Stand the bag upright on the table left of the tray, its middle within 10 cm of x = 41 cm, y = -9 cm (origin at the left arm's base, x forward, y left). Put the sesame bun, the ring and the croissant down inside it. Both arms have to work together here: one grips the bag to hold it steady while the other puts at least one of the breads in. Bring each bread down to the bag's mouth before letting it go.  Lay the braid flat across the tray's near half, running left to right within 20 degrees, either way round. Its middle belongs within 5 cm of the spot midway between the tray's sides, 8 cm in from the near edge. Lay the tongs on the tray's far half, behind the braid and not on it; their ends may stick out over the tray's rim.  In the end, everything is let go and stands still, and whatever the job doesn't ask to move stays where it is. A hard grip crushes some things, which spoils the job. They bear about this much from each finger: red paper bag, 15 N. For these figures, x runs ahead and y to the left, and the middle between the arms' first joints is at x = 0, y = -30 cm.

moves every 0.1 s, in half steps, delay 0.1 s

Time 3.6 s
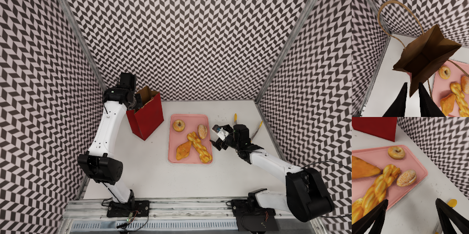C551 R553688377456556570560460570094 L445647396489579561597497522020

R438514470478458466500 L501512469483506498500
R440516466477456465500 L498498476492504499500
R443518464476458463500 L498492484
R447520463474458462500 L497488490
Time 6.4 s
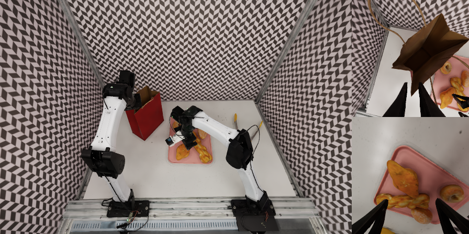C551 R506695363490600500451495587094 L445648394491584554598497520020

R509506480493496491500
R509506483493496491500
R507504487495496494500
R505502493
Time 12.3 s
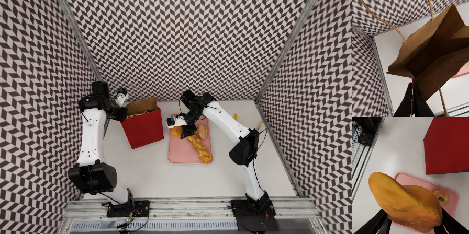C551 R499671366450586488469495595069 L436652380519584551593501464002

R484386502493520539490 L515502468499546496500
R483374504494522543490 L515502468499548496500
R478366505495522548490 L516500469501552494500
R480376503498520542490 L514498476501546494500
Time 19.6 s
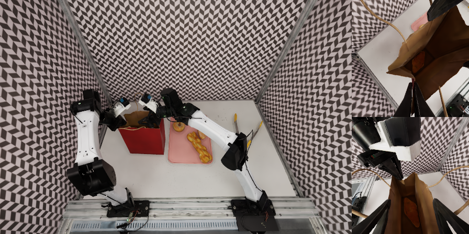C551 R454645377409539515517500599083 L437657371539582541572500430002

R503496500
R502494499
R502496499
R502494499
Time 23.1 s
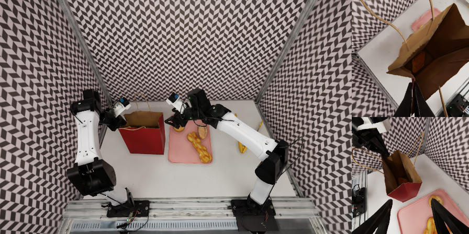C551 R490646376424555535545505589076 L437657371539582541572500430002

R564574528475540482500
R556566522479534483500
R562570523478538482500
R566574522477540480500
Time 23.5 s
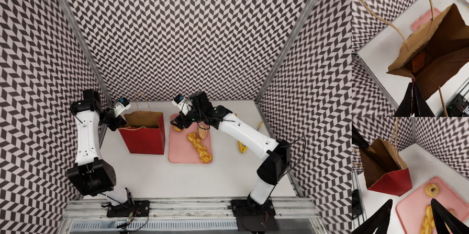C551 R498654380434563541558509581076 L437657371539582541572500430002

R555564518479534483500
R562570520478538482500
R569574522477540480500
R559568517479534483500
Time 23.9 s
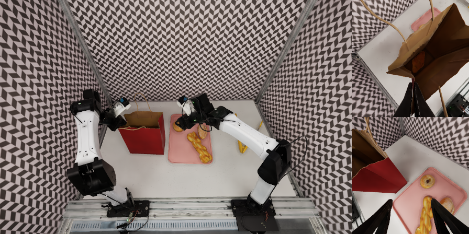C551 R505660382444570544570511570076 L437657371539582541572500430002

R565574517478538482500
R571582518475540479500
R560574514478534482500
R565582517475538479500
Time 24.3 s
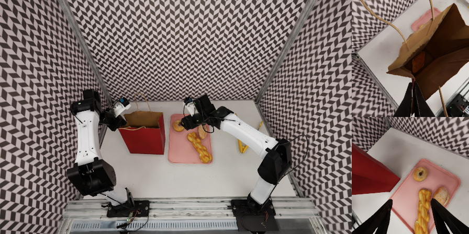C551 R514666385455576547581512558076 L437657371539582541572500430002

R569594516471540477500
R558590512474534480500
R565600514471538477500
R571602515470540475500
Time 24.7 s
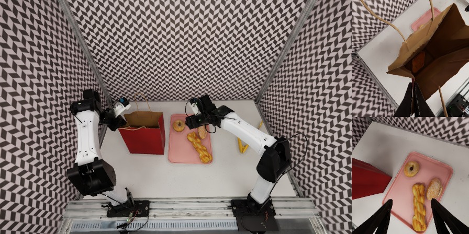C551 R522672387466581547589511544076 L437657371539582541572500430002

R560592511474534477500
R563592511474536477500
R560582511475534479500
R560580511475534479500
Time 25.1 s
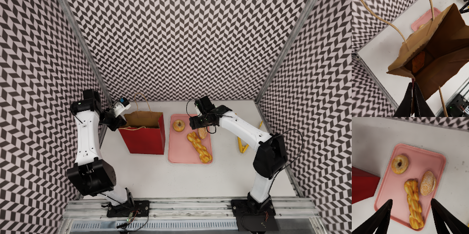C551 R530681390478587543595509530076 L437657371539582541572500430002

R547566508481526482500
R543556506483524482500
R538548506486520486500
R538550506485520484500
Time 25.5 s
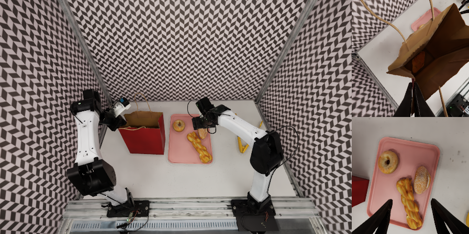C551 R536687391487591540598506519076 L437657371539582541572500430002

R537552504485520484500
R537550504485518484500
R532546502486516486500
R532544502486516486500
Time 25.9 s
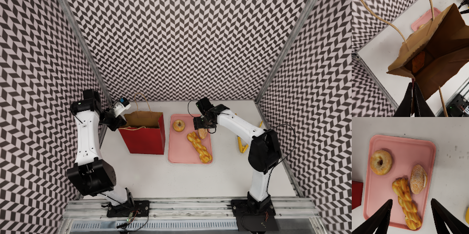C551 R539690392491592537599504513076 L437657371539582541572500430002

R532544502486516486500
R530542502487514487500
R526540500490512487500
R522536498490508487500
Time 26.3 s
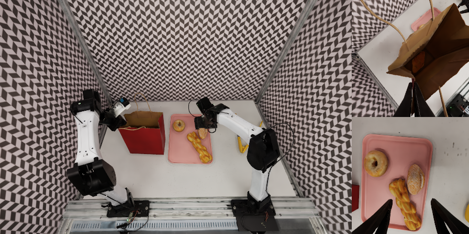C551 R541691392494593535600503509076 L437657371539582541572500430002

R519536498490508487500
R517534496490506487500
R517534496490506487500
R515530496493506491500
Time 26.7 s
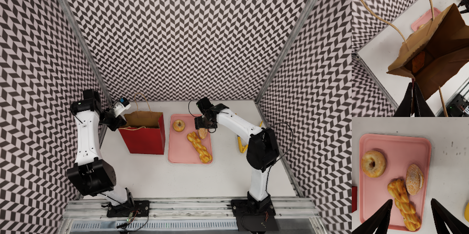C551 R542693392496594534600502507076 L437657371539582541572500430002

R510518497495504494500
R507504499
R504502499
hold
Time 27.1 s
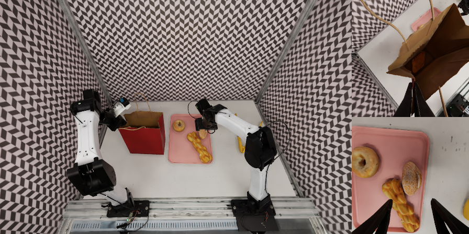C551 R543696392500595532600498505076 L437657371539582541572500430002

hold
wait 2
R500520516500504500500
R500540528500508500500
R500558538501508502500
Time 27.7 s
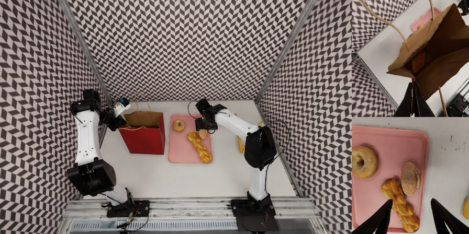C551 R544697392501595531600498504076 L437657371539582541572500430002

R499558537502508503500
R498548532505506503500
R496532524505502503500
R497532518
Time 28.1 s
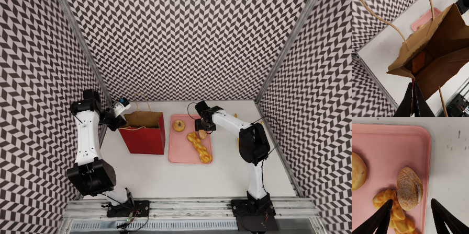C551 R544706397502595530600498500076 L437657371539582541572500430002

R497532512
R499534508
R501534504
R500532503
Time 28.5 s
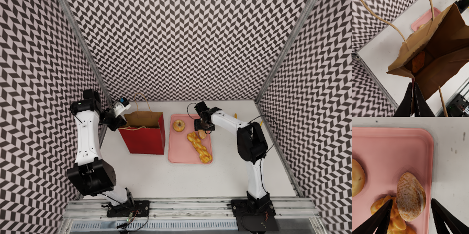C551 R544709400502595532600499499076 L437657371539582541572500430002

R501524502
R500524503
R501526502
R500526500
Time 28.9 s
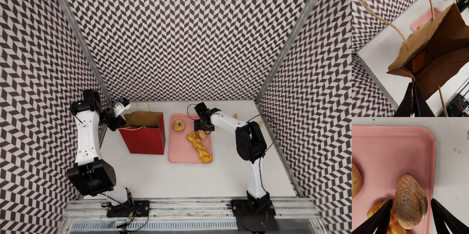C551 R544712401502595532600499499076 L437657371539582541572500430002

R500522497
R499516496
R501514494
R501514494
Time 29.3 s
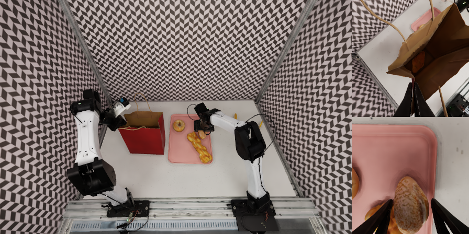C551 R544713401502595532600499499076 L437657371539582541572500430002

R501512494
R499506498
hold
hold
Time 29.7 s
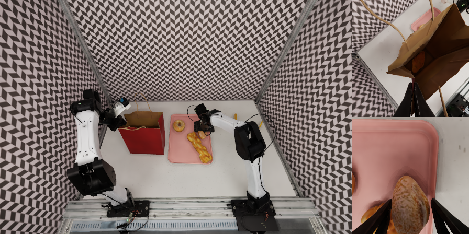C551 R544715401502595532600498499076 L437657371539582541572500430002

hold
hold
R499500498500500500466
R499500498500500500466
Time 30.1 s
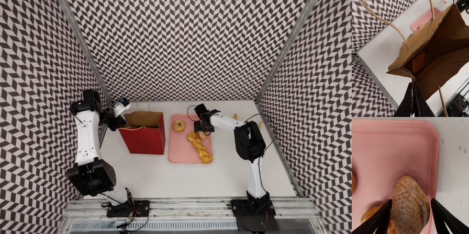C551 R544715401502595532600498500068 L437657371539582541572500430002

R499500498500500500483
R499500498500500500491
R500500497498500501491
R499500498500500500491
R499470498
R499438498
R489402496502496503490
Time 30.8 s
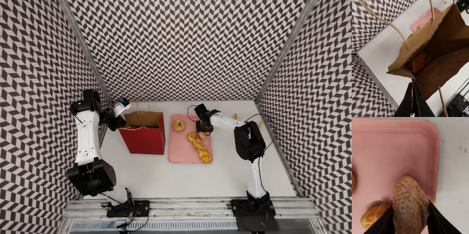C551 R544715401502595531600498500053 L437657371539582541572500430002

R475370497508490507490
R458364490517478512490
R444362481525466516490
R430368477531456519490
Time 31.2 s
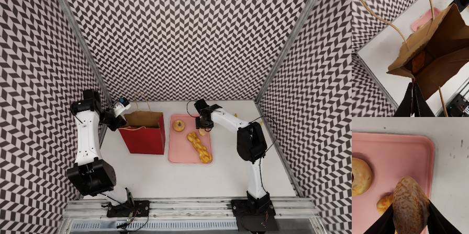C551 R541703401499594533600500505053 L437657371539582541572500430002

R424380476532452521490
R421388481533452522490
R421390484534452524490
R416386485536452525490
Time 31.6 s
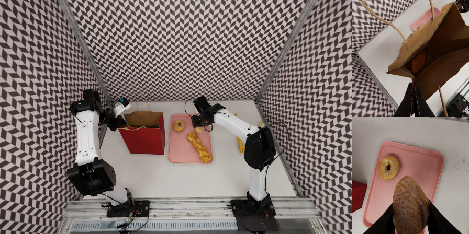C551 R531689397483589542596506527053 L437657371539582541572500430002

R416378485537450527490
R413374485537450527490
R414372482540450527490
R414370479540450527490
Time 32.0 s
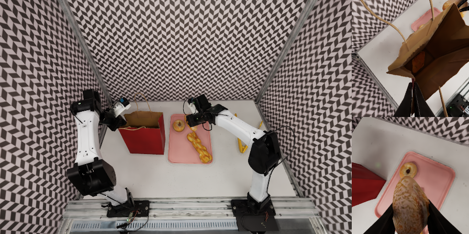C551 R519678394465582546587510549053 L437657371539582541572500430002

R411360479541448529490
R411354479541448532490
R433370487535462528490
R433368484535462528490
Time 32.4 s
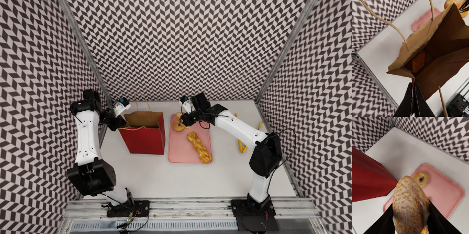C551 R507668391448573544573510568053 L437657371539582541572500430002

R431368478537460530490
R420356474541454532490
R411358472542450533490
R409366470542448533490
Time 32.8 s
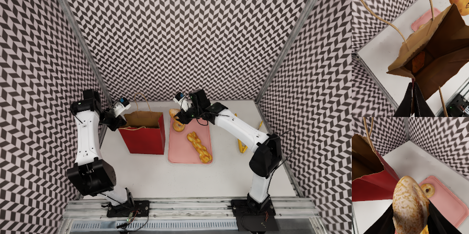C551 R498657389434563541558508581053 L437657371539582541572500430002

R405386471535452531490
R402408471527458527490
R407422470520464525490
R404430467516468523490
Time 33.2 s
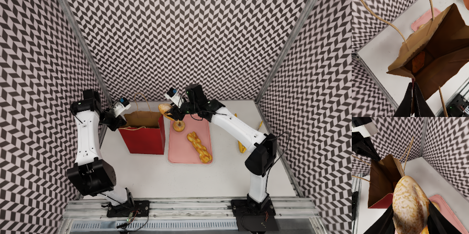C551 R484645386420550533540503592053 L437657371539582541572500430002

R406432465514470524490
R404434467514472524490
R429444472512478521490
R432462472508478517490
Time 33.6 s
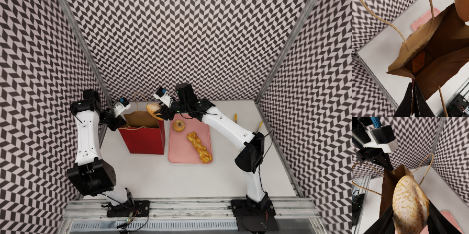C551 R471640382413542525528501596053 L437657371539582541572500430002

R431484471504480512490
R433490474505480509490
R453488476503484507490
R474486480504490505490
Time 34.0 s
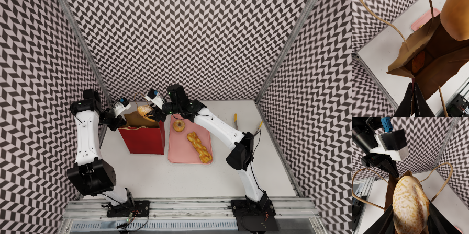C551 R461642380410540518520501598053 L437657371540582541572500431002

R489484486504494502490
R492486486506494501490
R490488487506494501490
R491492489504496499490
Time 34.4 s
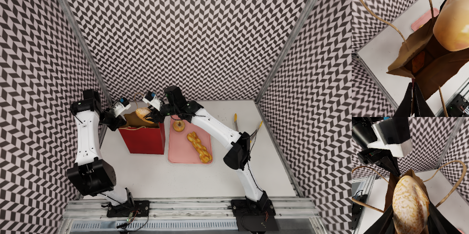C551 R459644379411542516518502598053 L437657371540582541572500431002

R490488490506496501490
R491486492506498501490
R491486492506498501490
R492486493
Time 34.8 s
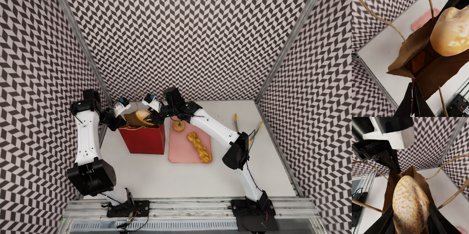C551 R459647378412545514517502599053 L437657371540582541572500431002

R493484495505498503527
R493480495505498503527
R492480496505498503517
R492480496505500503500
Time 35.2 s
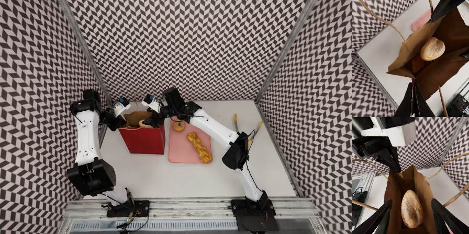C551 R458648378412545514517502599078 L437657371540582541572500431002

R493478495505500503500
R493478495505500503500
R495478497504500505500
R496482498504500505500
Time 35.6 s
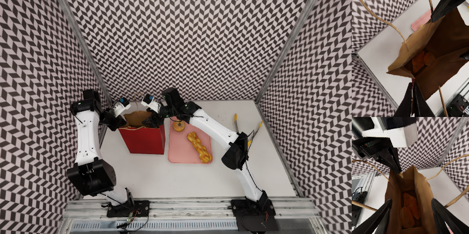C551 R458647378412545514516501599078 L437657371540582541572500431002

R498492501
R500496503
R500496503
R500496500
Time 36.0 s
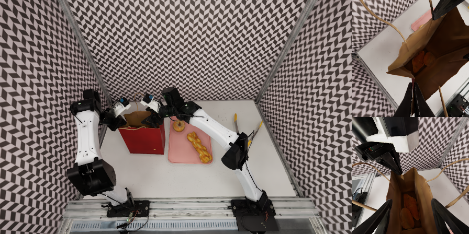C551 R458646377412544515516500599078 L437657371540582541572500431002

R500496500
hold
hold
hold
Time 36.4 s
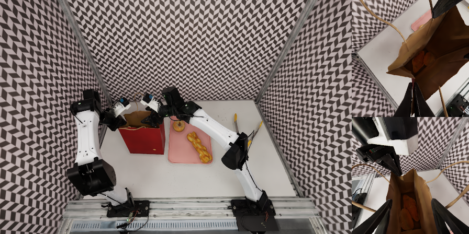C551 R457645378411543515516499599078 L437657371540582541572500431002

hold
hold
R502494499
R502494499
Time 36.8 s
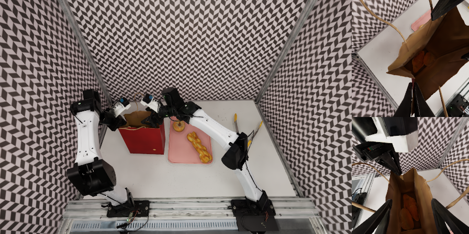C551 R457646378411544515516500599078 L437657371540582541572500430002

R502494499
R532490495500502497500
R561484490499506496500
R558478492500506497500
R567456495506506501500
R576452499508508501500
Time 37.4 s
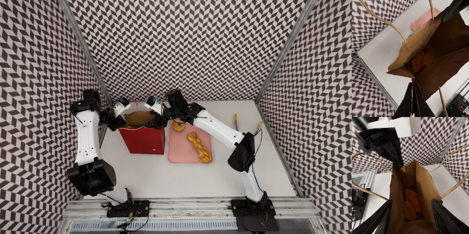C551 R463648375413548515518502598078 L437657371540582541572500431002

R590468494503508495500
R570474498505506496500
R571488502501510494516
R578510504497514490516
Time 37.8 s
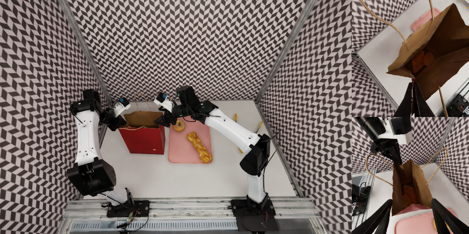C551 R475642375414548520523500597081 L437657371540582541572500431002

R576520506496514488509
R567526516490524487500
R557534523486534488500
R546554532479542486500
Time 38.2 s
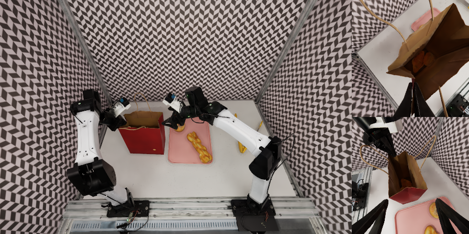C551 R486645376419553526531502595093 L437657371540582541572500431002

R540568540474548487500
R534570549474550487500
R532576553474552487500
R531584557473552486500
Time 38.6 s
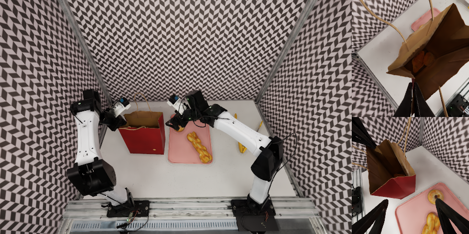C551 R492654381429561536550508586093 L437657371540582541572500431002

R530602560469554484500
R532612559468554482500
R532606556469554484500
R534596555470554485500
